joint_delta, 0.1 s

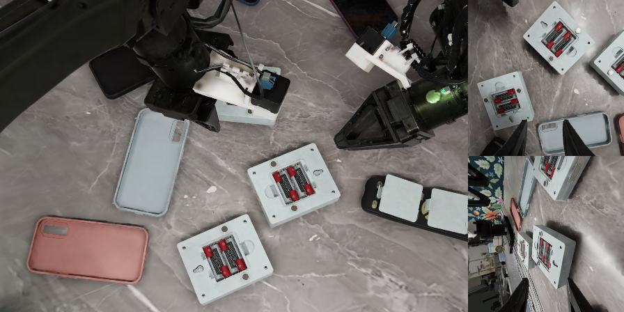R joints 11 111 65 -51 -58 -18, 277 -111 72, -23 82 -52, 28 -46 -84, 39. L joints -31 110 91 -65 20 81, 298 54 117, -11 -33 -94, -92 40 -3, 40. Camera 11 13 723, 35 3 -94, 1 -100 -3

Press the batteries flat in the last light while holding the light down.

R444457514467498516501 L566487474495495501501
